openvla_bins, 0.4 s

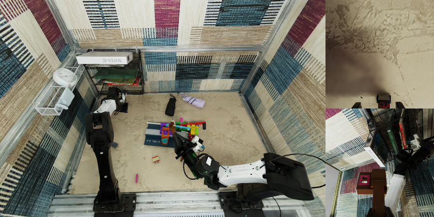R 60 125 682, -51 -75 42, -40 64 66, 12. L -273 -1 1055, 8 13 99, 99 13 -10, 35. Camera 863, -1 -63 -78

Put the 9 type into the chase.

128 128 128 128 128 128 17 128 128 128 128 128 128 99
